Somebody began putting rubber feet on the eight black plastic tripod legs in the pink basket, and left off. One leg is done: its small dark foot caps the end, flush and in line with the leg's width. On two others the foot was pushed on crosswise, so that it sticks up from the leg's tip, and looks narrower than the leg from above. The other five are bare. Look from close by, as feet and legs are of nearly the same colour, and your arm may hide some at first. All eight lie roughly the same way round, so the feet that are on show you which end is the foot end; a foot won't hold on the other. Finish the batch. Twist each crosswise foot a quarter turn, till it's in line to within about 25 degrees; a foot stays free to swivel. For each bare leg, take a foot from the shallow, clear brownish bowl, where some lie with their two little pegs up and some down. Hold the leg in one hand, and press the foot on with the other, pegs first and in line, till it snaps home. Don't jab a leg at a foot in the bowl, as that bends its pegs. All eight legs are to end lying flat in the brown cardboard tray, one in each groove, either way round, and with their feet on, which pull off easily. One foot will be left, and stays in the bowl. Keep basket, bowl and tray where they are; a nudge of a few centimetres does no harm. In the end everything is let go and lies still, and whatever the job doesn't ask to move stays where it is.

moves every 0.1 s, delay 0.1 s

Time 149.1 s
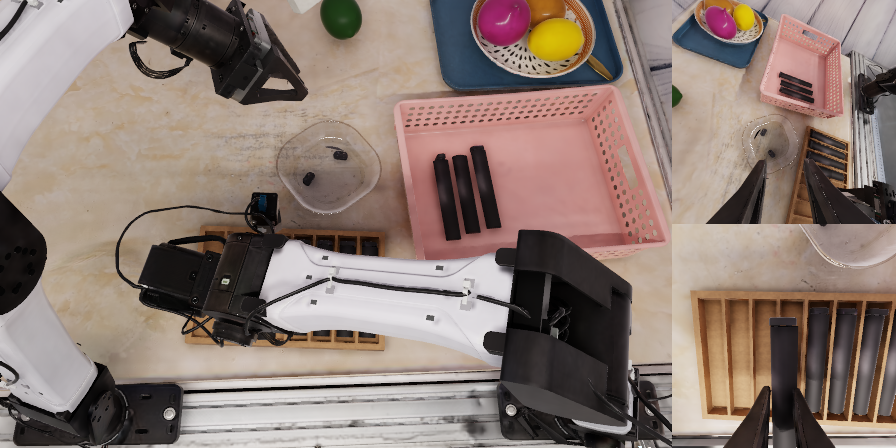C568 R480665290497596529600503499020 L491624342573568500528470409033

R511523511507502493490
R511517511507501493490
R512515511507501492490
R513515510507501492490
R514515510507501491490
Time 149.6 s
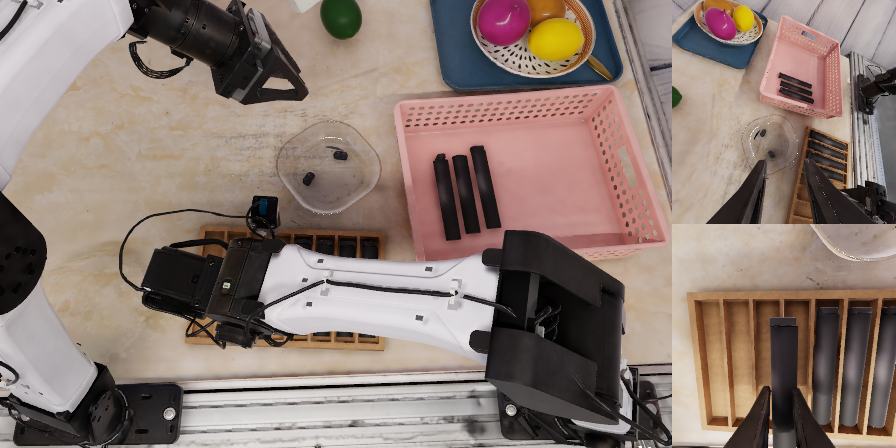C568 R479668291496595530600505497020 L492623342573568500528470409033

R513514509506501492490
R509508507504501494490
R506502505503500497490
R503498503
R502498502
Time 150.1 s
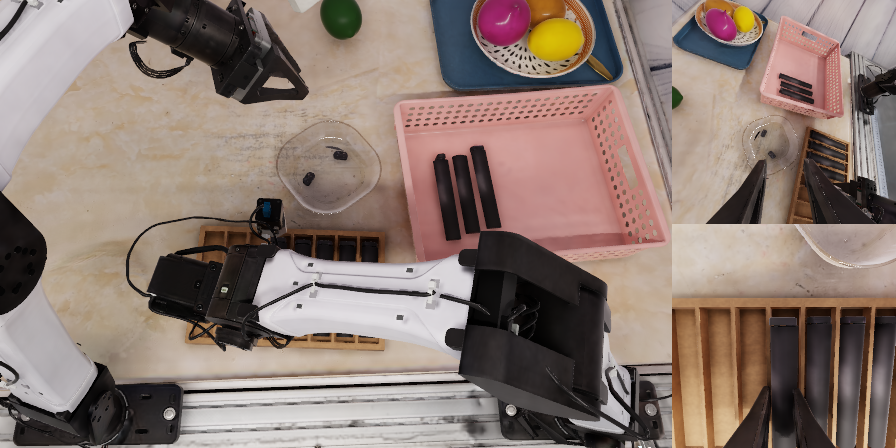C568 R481672293502594535600499496020 L492623342573568501528471409033

R501498500
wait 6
R500498500
R499498500
R499498500
R499498499
R498498499
R498498499
R499498500
R499498500500500501514
R498498500500500501511
R498498500500500501510
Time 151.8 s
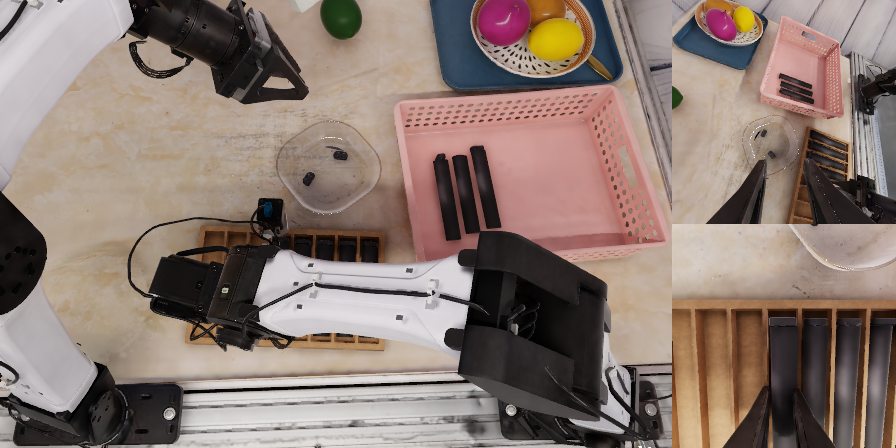C568 R482672293503593536600498496025 L492623342573568501528471409033

R499498500
R499498500
R499498500
R500487500
R502475501
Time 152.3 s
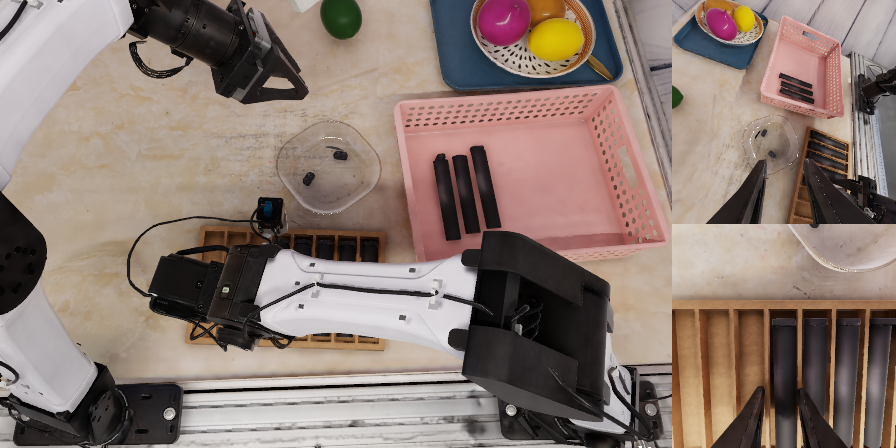C568 R482672293502593536600499496031 L492623342573568501528471409033

R518465510
R534460518500498501500
R551463526
R561472529498497497500
R560479528498495496500
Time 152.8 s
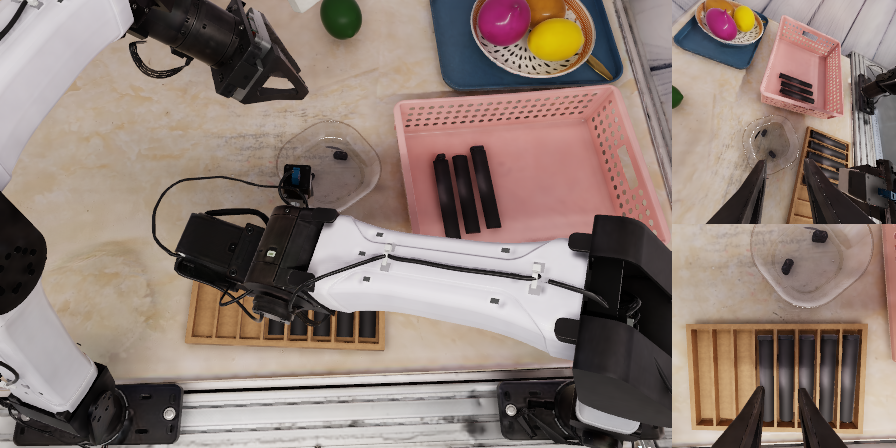C568 R492657299499593536600502496031 L492623342573568501528471409033

R558482525497494496500
R557485525497493497500
R557486526497492497500
R558493526497491497500
R558497526496490497500
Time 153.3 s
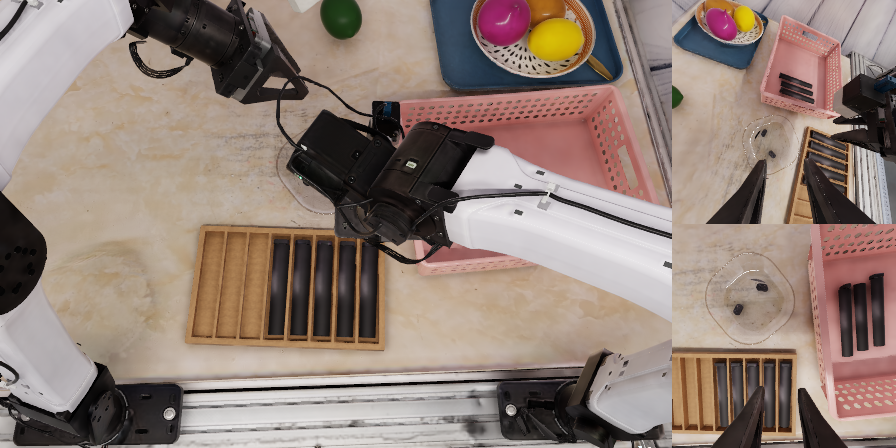C568 R517647313500594535600501498031 L492623342573568501528471409033

R557502526496489498500
R556504527496488499500
R545521523497488499500
R534537521498488500500
R514554514499489501500
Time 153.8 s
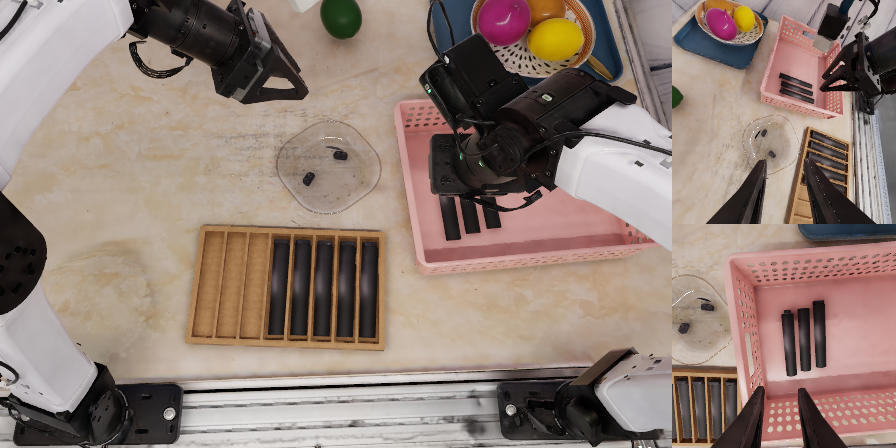C568 R543648323502595530600498502031 L492623342573568501528471409033

R500561511501491502500
R491554512503494503500
R490546514503496503500
R490530516505498504500
R491523515504499503500
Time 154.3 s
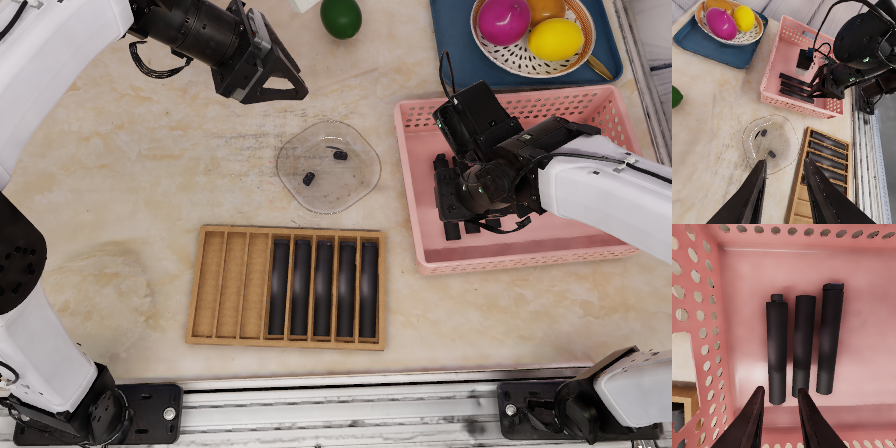C568 R546667323500596526599497511031 L492624342573568501528471409033

R494516511503500503500
R496512508
R497510505
R498510503
R499510502
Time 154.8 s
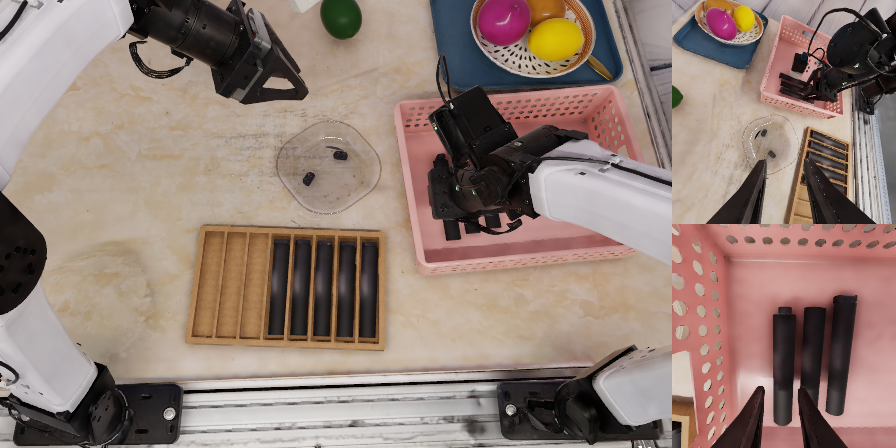C568 R544670325498595530599499511031 L492624342573568501528471409033

R499510502
R500509501
R500505501
R500502501
hold
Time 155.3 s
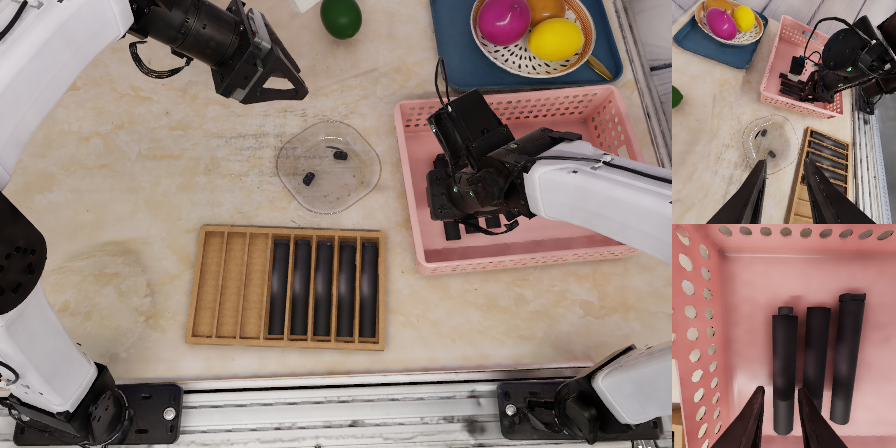C568 R544672326497596529599499511031 L492624342573568501528471409033

hold
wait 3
R500503500
R499506501500501499500
R499506501
R500507501
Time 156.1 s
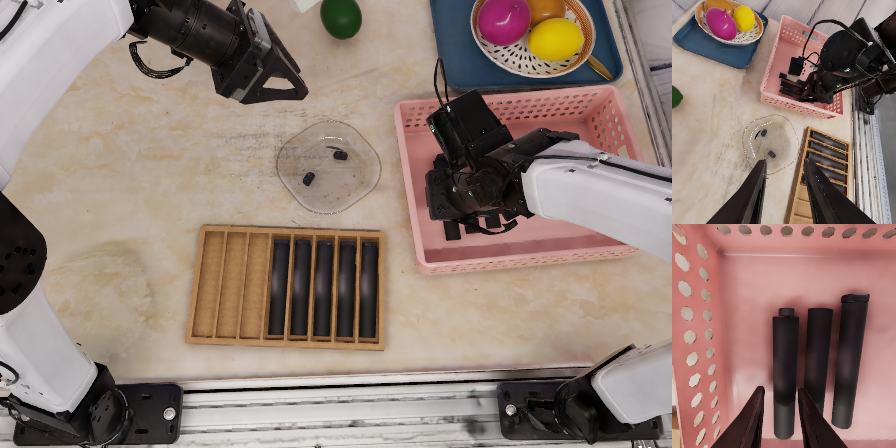C568 R544673326498596529599499511031 L492624342573568501528471409033

R500506501
R500505500
R500506500
R500507500
R500505500
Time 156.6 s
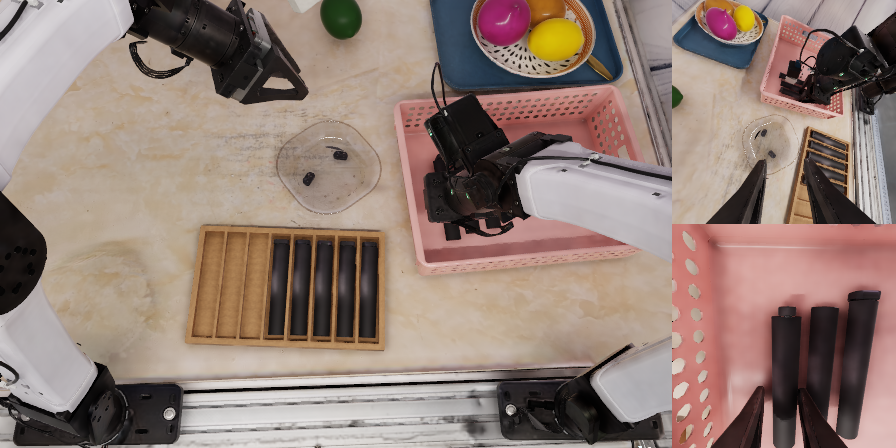C568 R544676326498596529599499511031 L492624342573568501528471409033

R500503500
R500502499
R501502499
R501502499
R501502498
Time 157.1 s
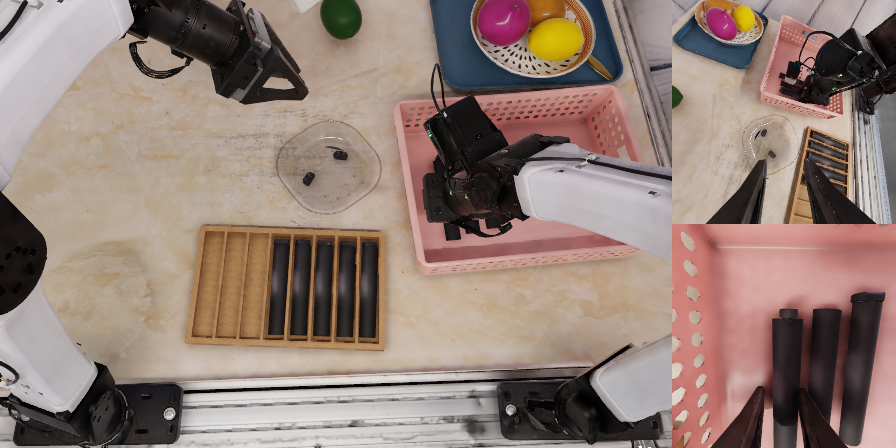C568 R544676327497595530599500511031 L492624342573568501528471409033

R501502498
R501502498
R502502498
R502502498
R502502498499501499493
R502502498499500499493
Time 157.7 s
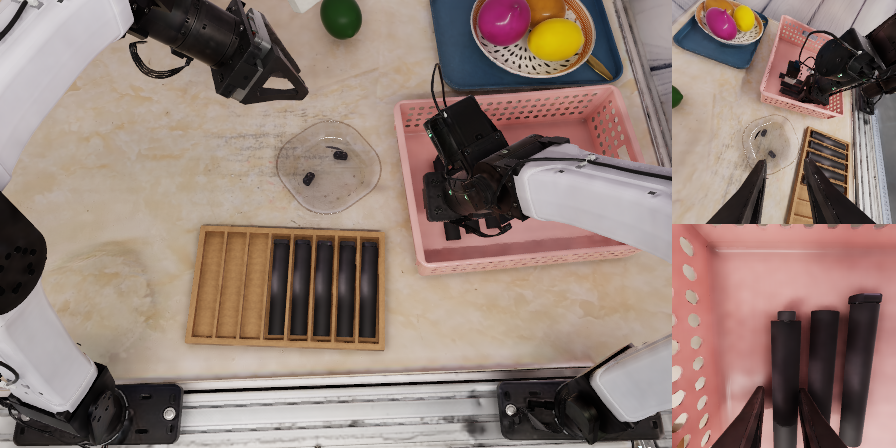C568 R544676327497595531600500510029 L492624342573568501528471409033

R502502497499500499472
R502502497499500499476
R501502496498500499481
R501502497498500499481
R501502497498500499481
R501489497501500500490 L500499498501501500500
R501477498504500500490 L501499496502502500500
R497454499509500500490 L503498493504503500500
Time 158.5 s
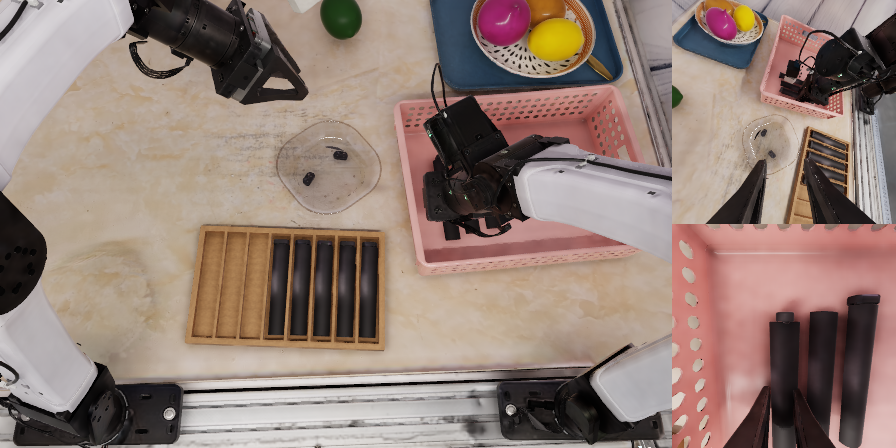C568 R544676327498595531600499509020 L492624342573568500528470409033

R491433502514499502490 L504496491505504500500
R484432507518488507490 L506492489509506499500
R482440511518478511490 L509489487511508499500
R482456509517467513490 L510489484513509499500
R479467506516458515490 L511490484514510499500
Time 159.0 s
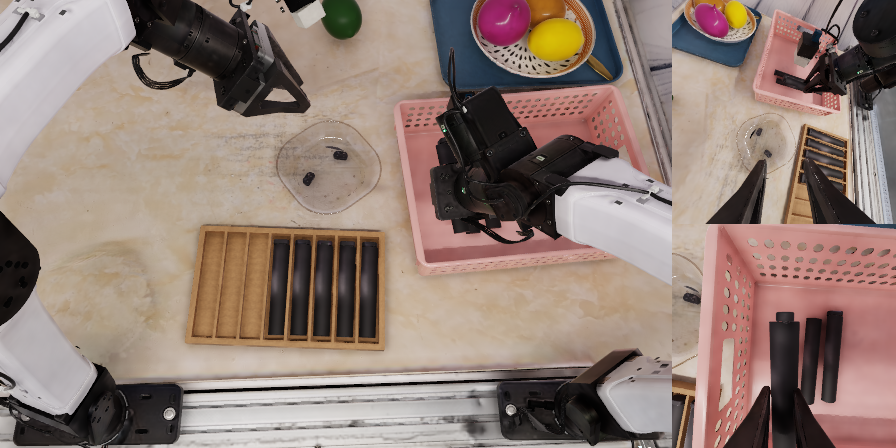C568 R542660325491591541598501520020 L493624338573569499525473407033

R475470507517453517490 L511491483514510499500
R467465510519449519490 L512490484515510499500
R462461510522447521490 L512490484515511498500
R460459508523446522490 L512490484516511498500
R461459506523445522490 L513493485516511498500
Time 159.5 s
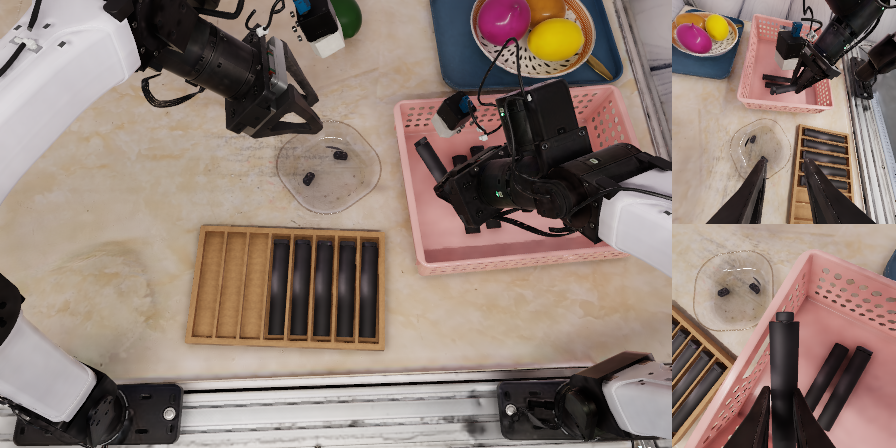C568 R539656325458584536577512563020 L497623330572569499513484402033

R461460505523445522490 L514495486515510499500
R462457505524446523490 L517498491512508499500
R465456502523447523490 L519501495510505499500
R471460498520456521490 L518503499507502498500
R478464496517465518490 L517504501506501498500
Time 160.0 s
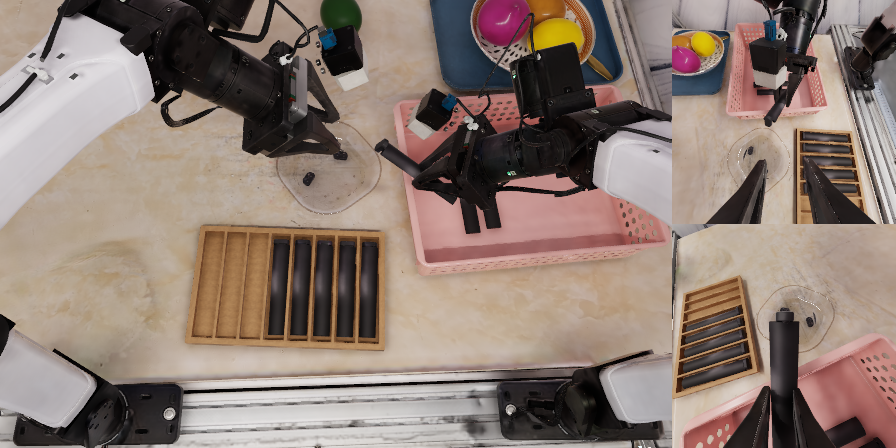C568 R529652326428569512526511596020 L503624325572569498503495400033

R485469494513477515490 L516502504505500498500
R490473496510486512490 L515501505504499498500
R493476499507492510490 L513502504503499499500
R495477502506495509490 L511505504
R495477504506496508490 L509504504
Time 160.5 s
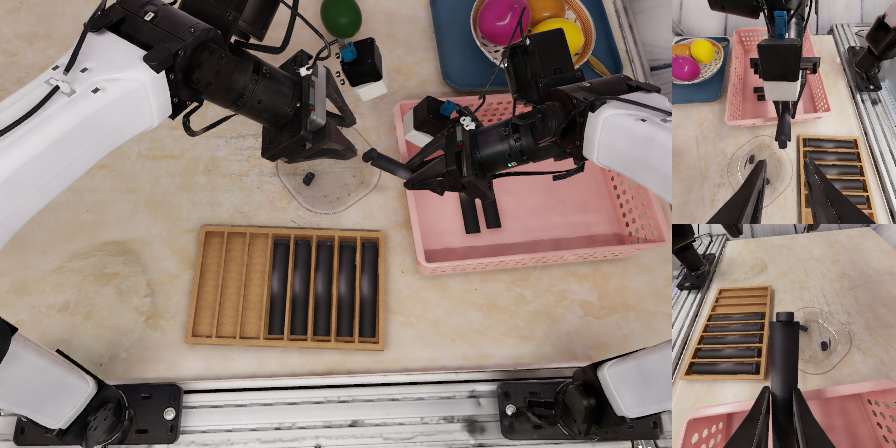C568 R526649324422562500503505600020 L507625325573568501502498400033

R495478505505497508490 L507504504
R495480504505497507490 L505505503
R496485502503498506490 L505505503
R498491500502499504490 L504505503
R499494500 L504504502
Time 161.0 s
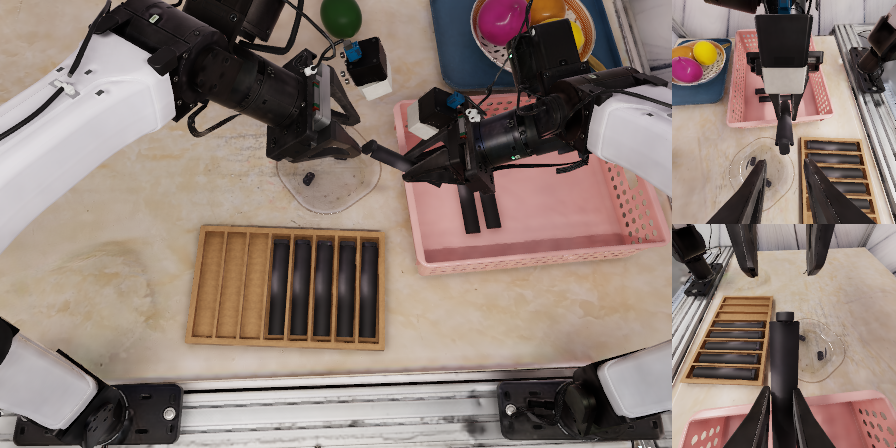C568 R524645325418557499500502600020 L508625325573568502503499400033

R500496500 L502503502
R500497500
R501498500
hold
hold
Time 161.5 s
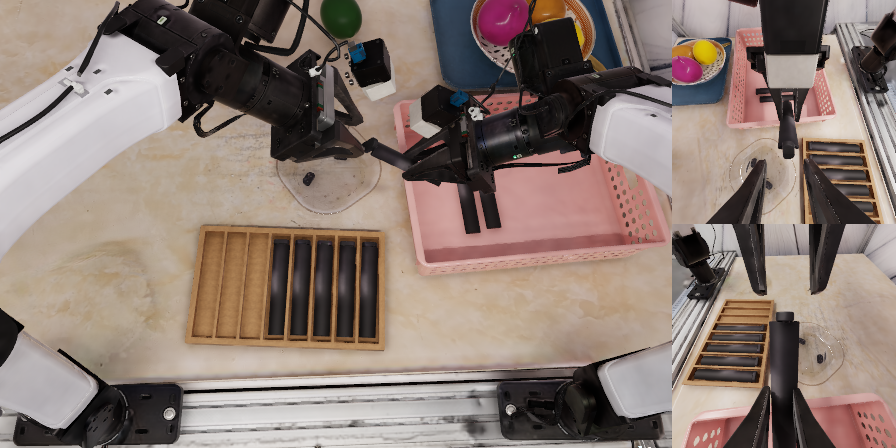C568 R524643325417555499500501600020 L509626326573568502503500400033

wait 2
L503502499
L505505498
L506505498500500501500
L506506499
L506505501
L505504502
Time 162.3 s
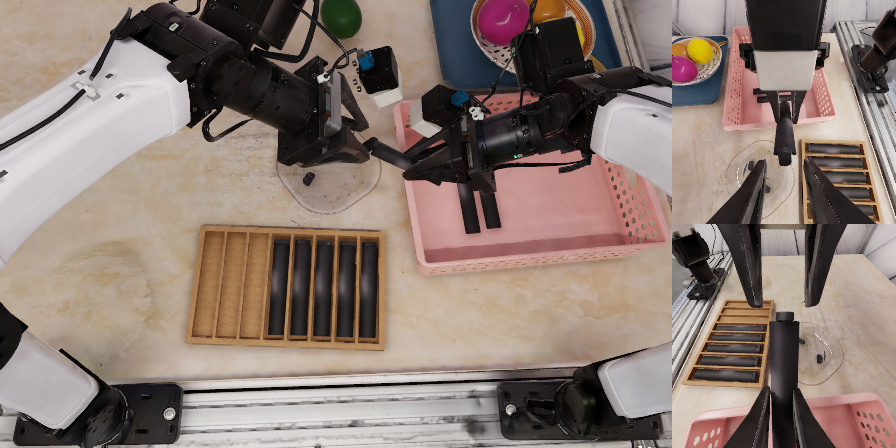C568 R524643325417555499500501600020 L511628325572569501502499400033

L504504502
L504504501
L503503501
L502502501
hold
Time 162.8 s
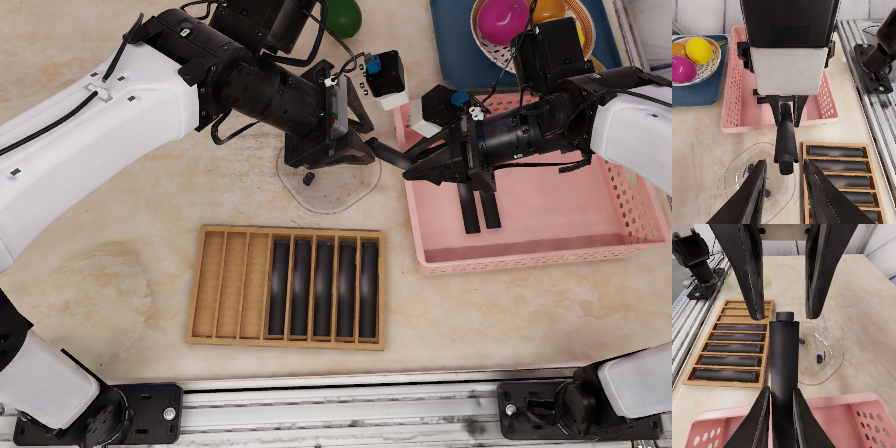C568 R524643325417555499500501600020 L512630325572569501503499400033

hold
hold
hold
L500500500500499500475
L500500500500500500475
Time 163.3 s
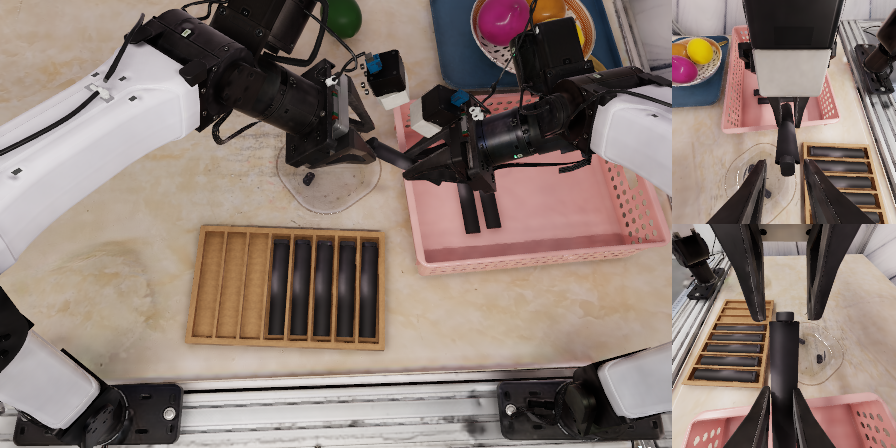C568 R524643325417555499500501600020 L512630325572569502503500400027

L500500500500500500487
hold
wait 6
L500499500484485500500
L501500500468469501500
L501500500454457501500
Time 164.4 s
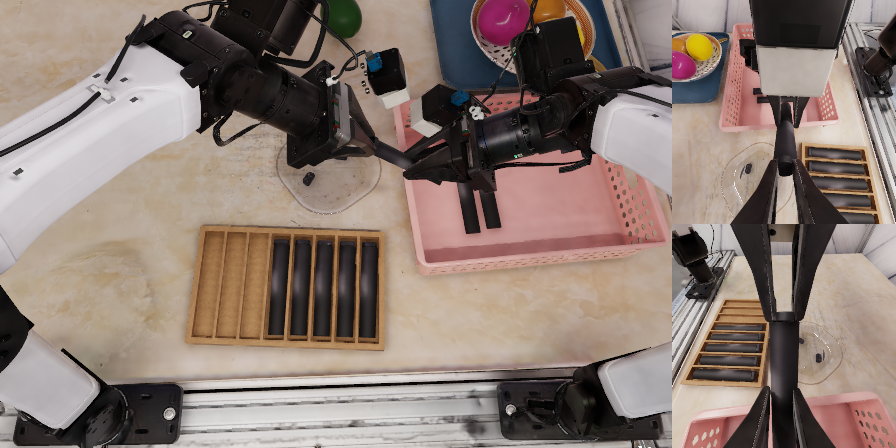C568 R525643326417556500500501600020 L512630325572569502509493401011

L501500500447450501500
L501500501443447501500
L501500501442445501500
L501499501441445501500
L501499501441444501500
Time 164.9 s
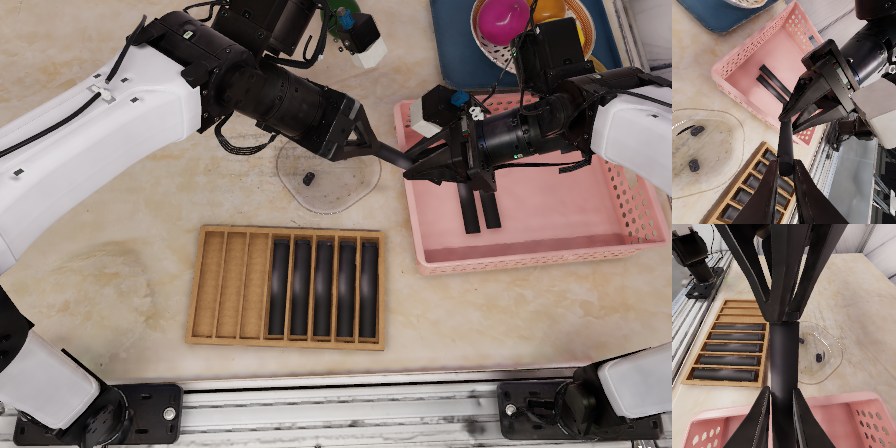C568 R525643326417556500500501600020 L513630326572570501558441444011

L501499501455458501500
L501499501470471500500
L501499501484484500522
L501499502492491500522
L501499501496495500515
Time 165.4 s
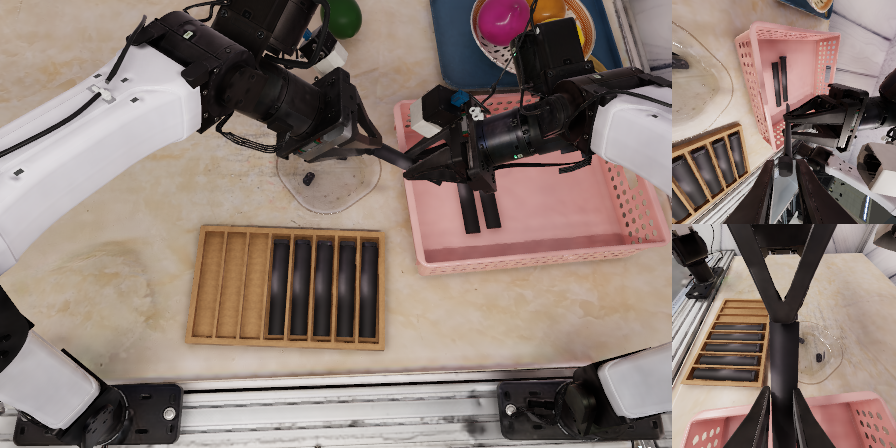C568 R525643325417556500500501600020 L513630326572569500569428502025

hold
hold
hold
L492491501
L483483501
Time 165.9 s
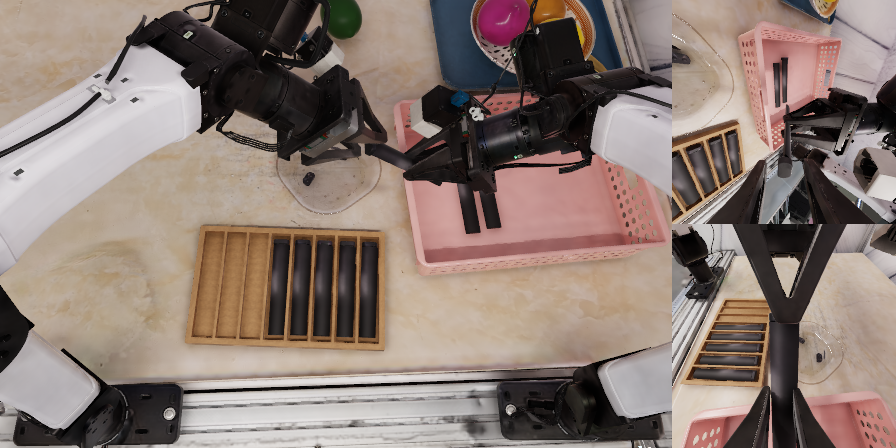C568 R525643325417556500500501600020 L513630326572569500569428507033

L470477501507502498500
L461469502514505496500
R497500498498505498490 L451467501528510491500
R495499496496511496490 L446473498537514489500
R492500492492523492490 L445481498544517488500
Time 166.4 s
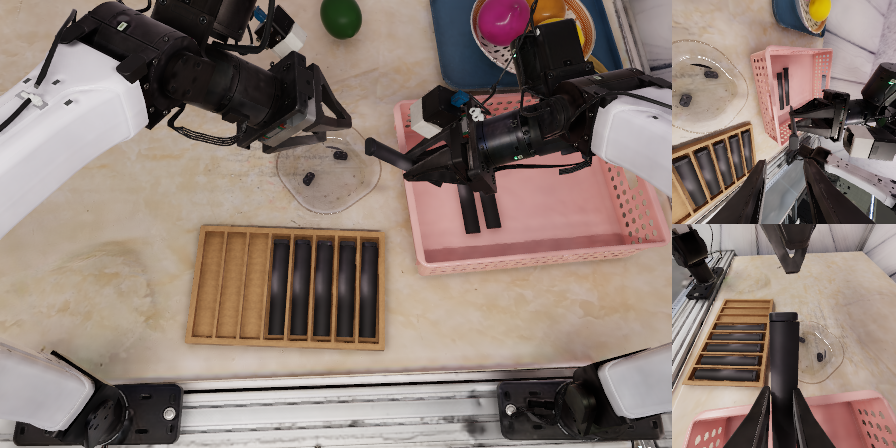C568 R525644324417556500502503600020 L499624327574567509568426497033

R488498493489532489490 L449479503549518487500
R487499496487540486490 L452476506553520486500
R489500502486545485490 L453474505555521486500
R491504506485549485490 L454473503557522486500
R494506507485552484490 L456472500557522486500
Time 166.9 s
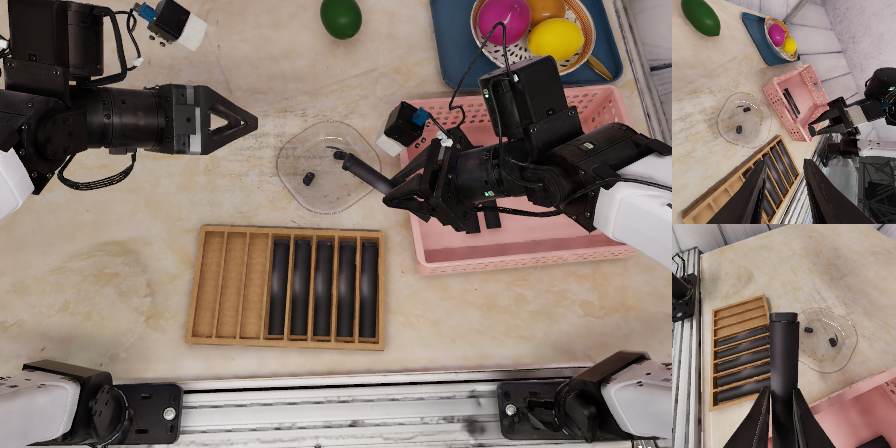C568 R518642315430570516534513593020 L475622329582549530557433453033

R484509501486554484490 L467473497550521488500
R473508496487554484490 L477474494543519490500
R461511495488554484490 L491479491530516493500
R459517496488556484490 L499487491519512495500
R459520496489557483490 L502492491511508497500
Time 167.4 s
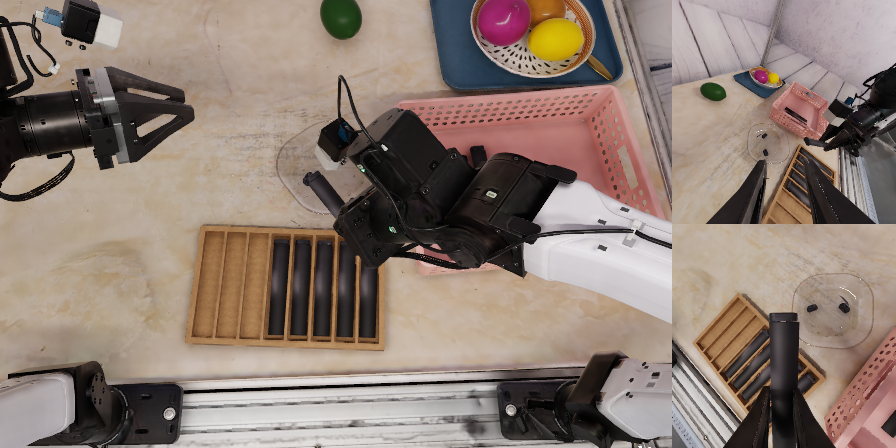C568 R503646306459587527576516563020 L462616330590526535543459419033

R460520493491556483490 L501493493507505497500
R461522489492552484490 L500495494505504498500
R465526484493547484490 L500495495504503498500
R472533481496534487490 L500496496503503498500
R477538479500523490490 L500498497
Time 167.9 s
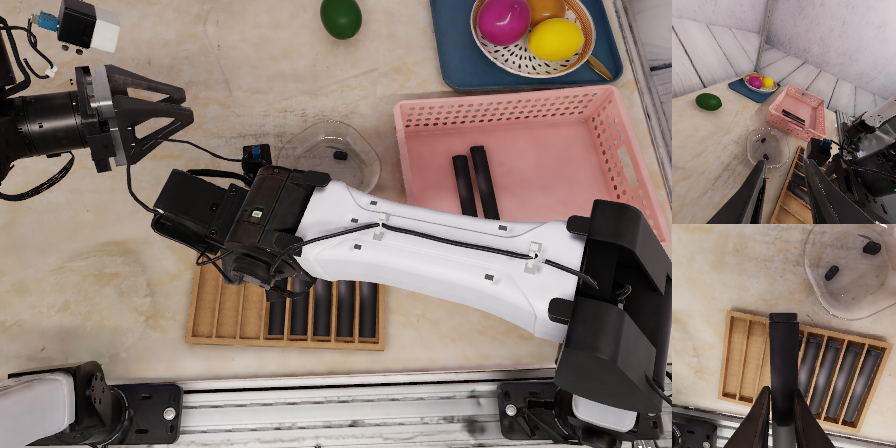C568 R481653299489596526598507516020 L462615329592523532539465415033

R490537484503514492490 L500499498
R493533493504509495490
R497529503505506497490
R498530509506505498490
R500525509506503498490
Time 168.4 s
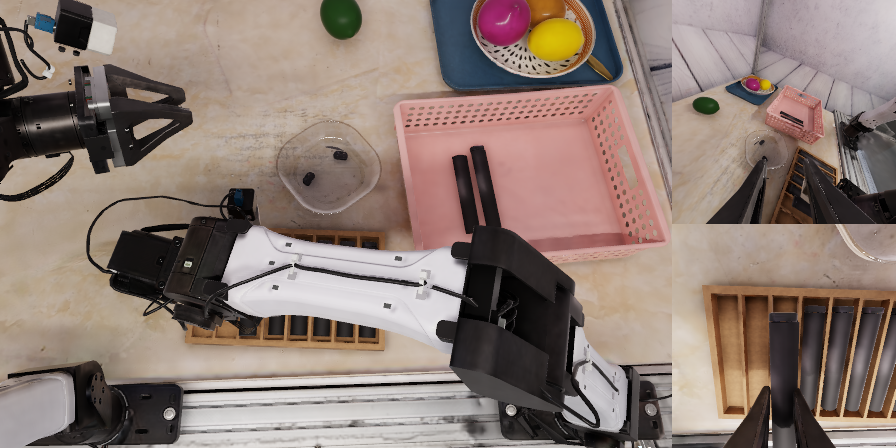C568 R474666290500598522600500499020 L462614328593521531536466413033

R500520509506503498490
R500513509506502498490
R500510509506502498490
R501510509506502497490
R502510509506502497490
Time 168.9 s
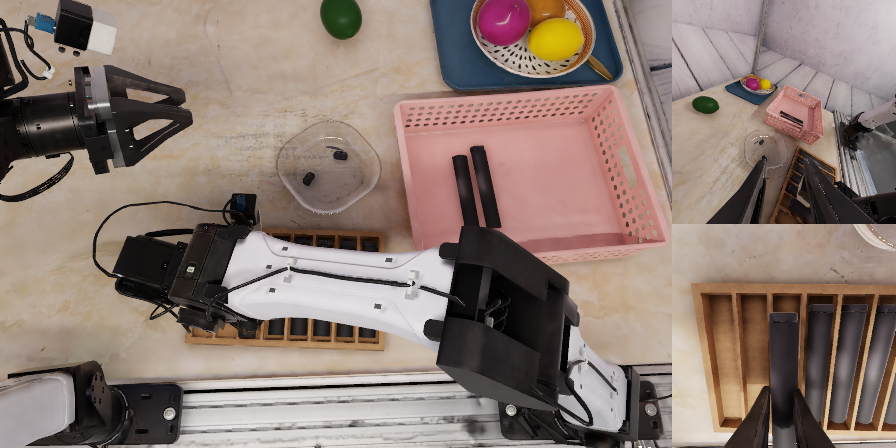C568 R473669290500597522600501498020 L462614328593521531536466413033

R502509507505501497490
R501505504503500498490
R501501502
hold
hold
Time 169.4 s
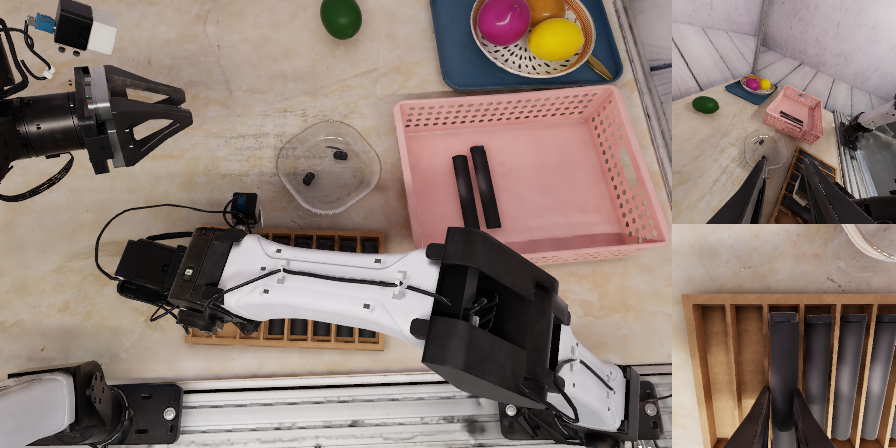C568 R474672293502596527600499496020 L462614328593521531536466413033

hold
hold
R500500499500500500514
R500500499500500500511
R500500499500500500510
hold
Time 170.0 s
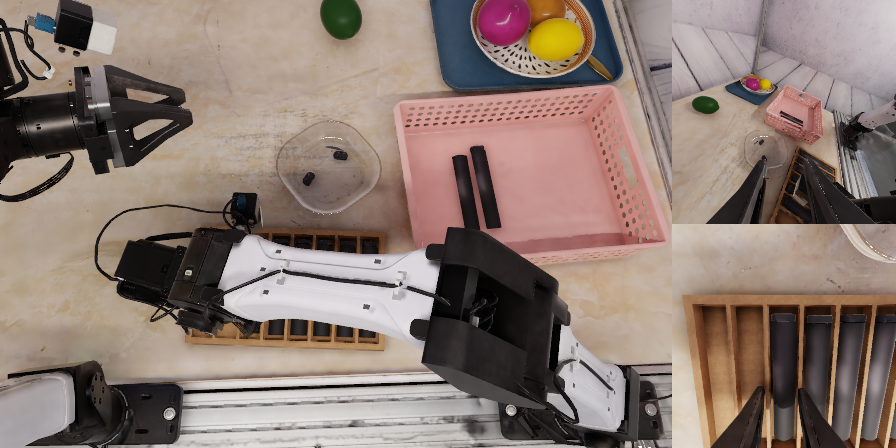C568 R474672293502596528600499497031 L462614328593521531536466413033

hold
hold
R500486500
R500472501
R506463515502489501500
R511457530504479503500
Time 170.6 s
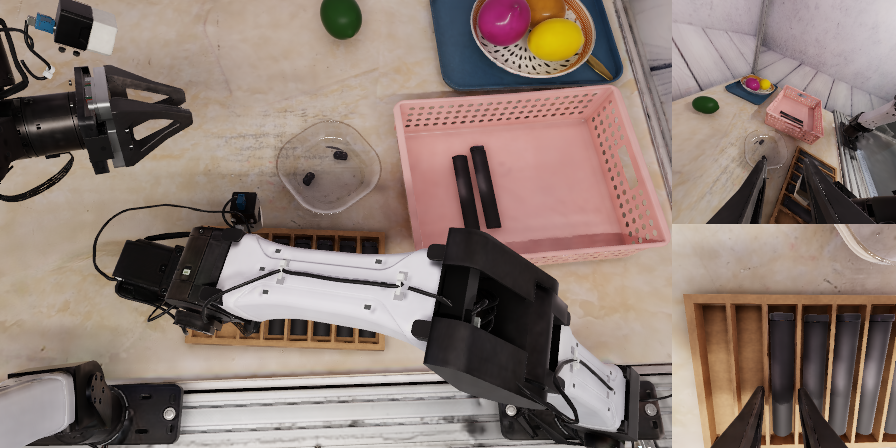C568 R474670293503596527600498498031 L462614328593521531536466413033

R521463547506466504500
R523466564508457507500
R520472570510451509500
R512476569510445510500
R505477565511442512500
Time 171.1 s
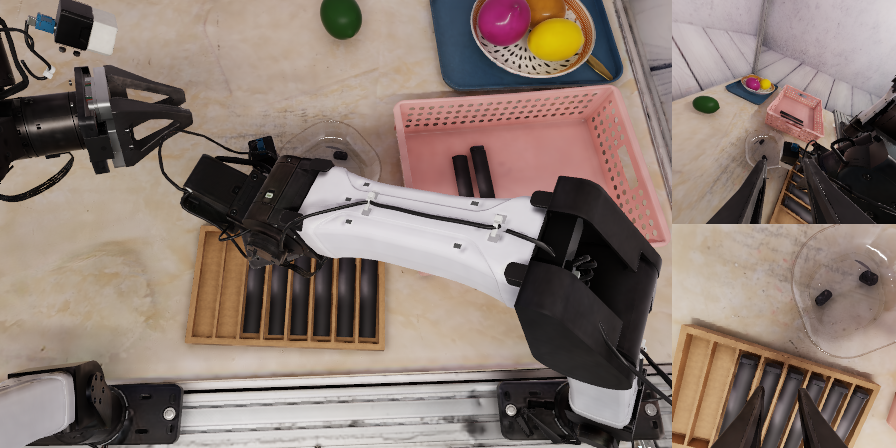C568 R487664311493595530594496534031 L462614328593521531536466413033

R502476564511440513500
R500490554511449512500
R497504545510458512500
R491517525507470510500
R486526512505479508500
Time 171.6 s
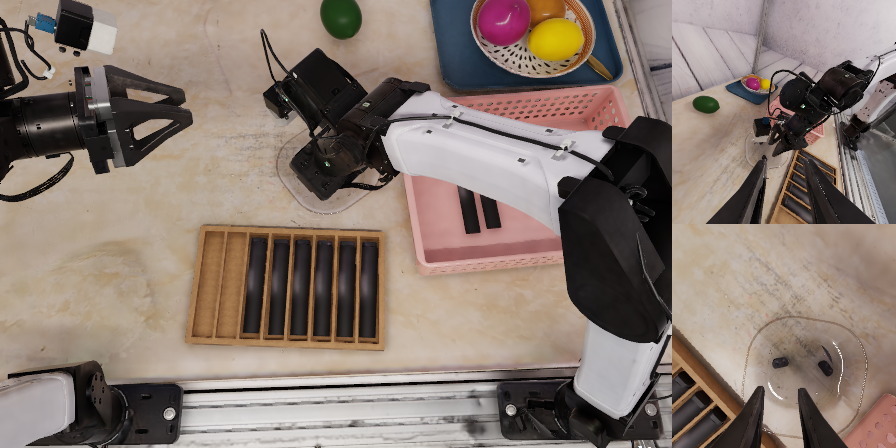C568 R496665335472592527566498575031 L462614328593521531536466413033

R485522505503486507500
R486513505503491507500
R486500507503494508500
R486494507503496508500
R489494505502496507500
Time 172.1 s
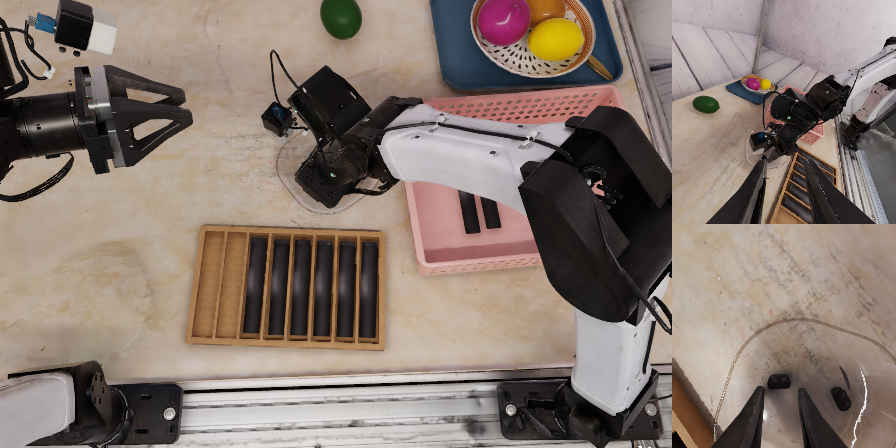C568 R495674336468591525556497583031 L462614328593521531536466413033

R490495503501497506500
R492495503500497505500
R492495503500497505500
R493496502500497504500
R494496503501498503500
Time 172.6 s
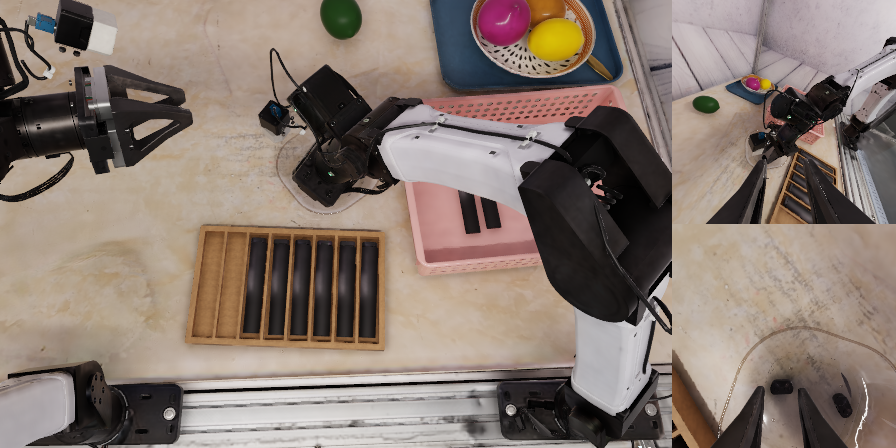C568 R493674336465590525555499584031 L462614328593521531536466414033

R497497503
R498497503
R500498503
R501498502
R501498502
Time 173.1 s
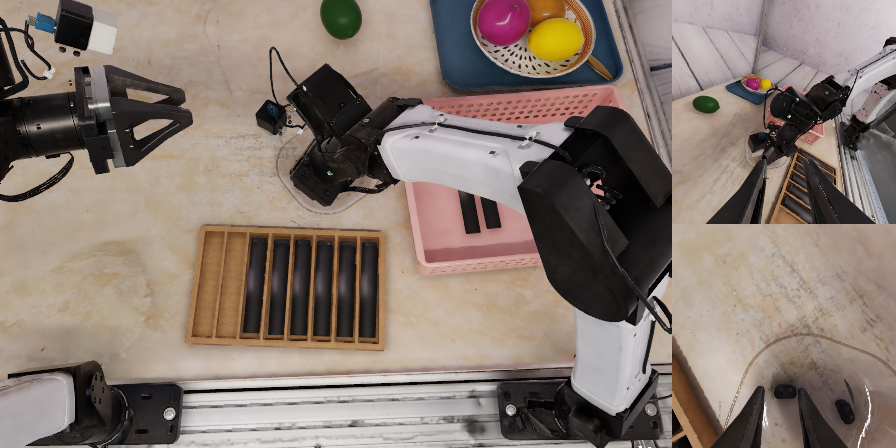C568 R492673336462589524553500585031 L462614328593521531536466414033

R500498502
R500498502
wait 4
R502501499
R504502499
R504504499
R503506499
R502509498
R503511497
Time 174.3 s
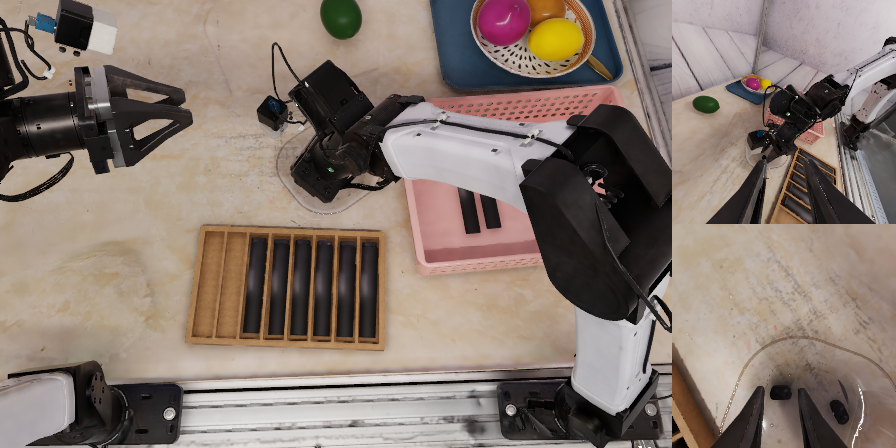C568 R492673337461589525554499584031 L462614328593521531537466414033

R503514496
R504515495
R504514495
R504511495
R504509495
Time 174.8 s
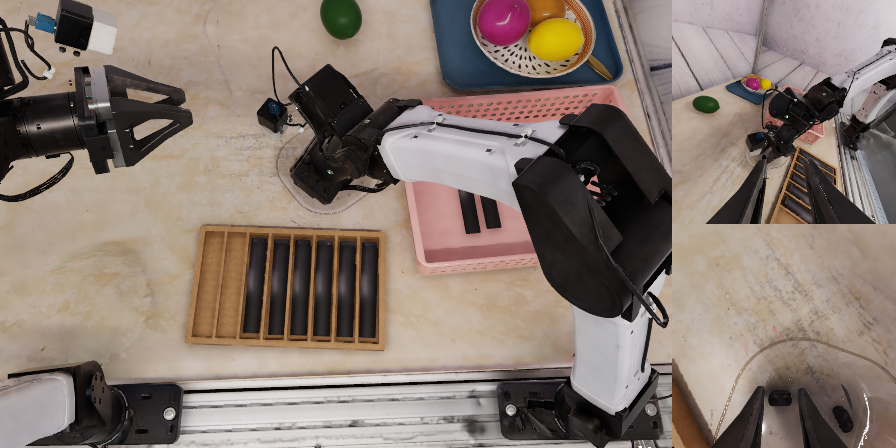C568 R491675338461589526554499584031 L462614328593521531537466414033

R504508495
R504508495
R504508495
R504507496
R502505497
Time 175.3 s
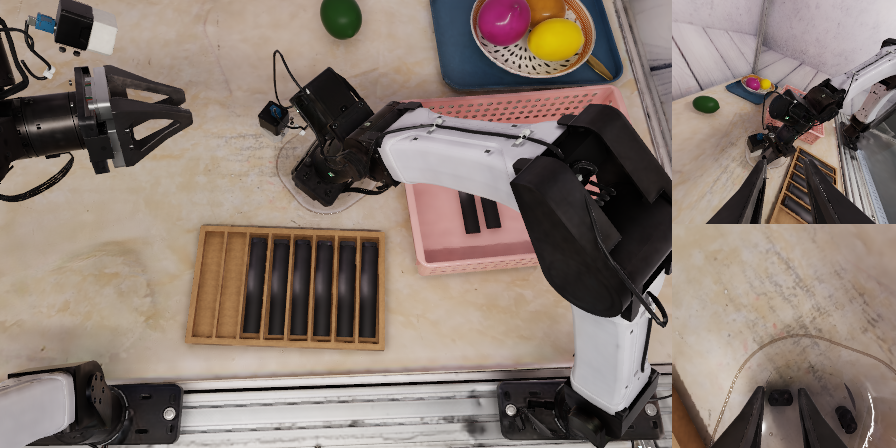C568 R492676337462589525554499584031 L462614328593521531537466414033

R501502499
R501502499
R501502499
R501502499
R501502499
R501502499
R501502499
R501502499
R501502499
R501502499
R501502499
R501502499
R501502499
R501502499
R501502499
R501502499
R501502498
R501502499499500500491
R501502498499500500491
R501502499499500500485
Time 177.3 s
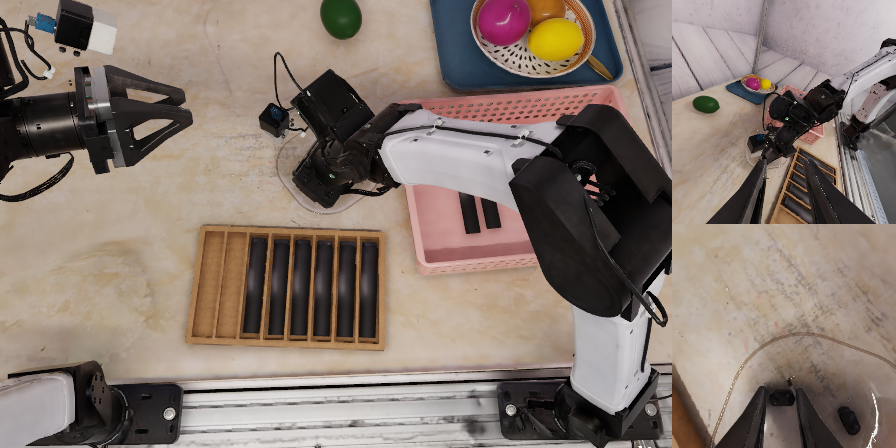C568 R492676337461589525553500585027 L462614328593521531537466414033

R502502499499500499490
R502502499499500499493
R502502499499500499493
R502502498499500499494
R502502498499501499504
R502491498497501501500
R502480498496502503500
R502459498493504507500
R500437499492506511500
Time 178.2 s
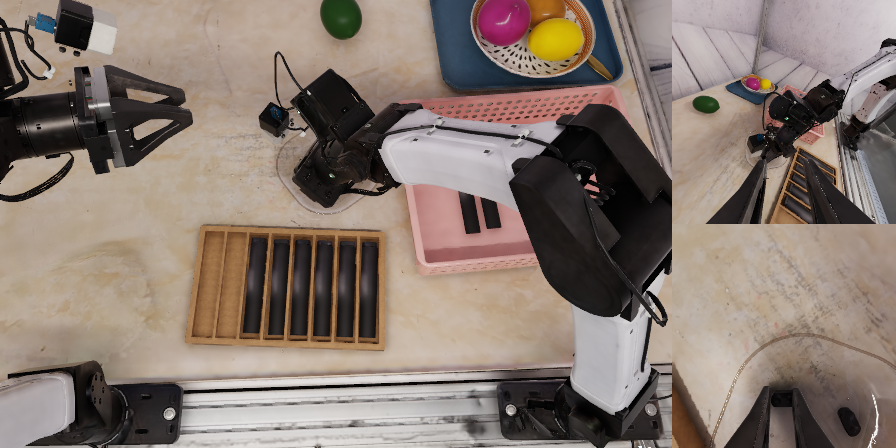C568 R492676337461589525553500585019 L462614328593521531537466414033

R497417498491508516500
R491400498493508520500
R488407495491510527500
R488423491486512532500
R491443488481515537500
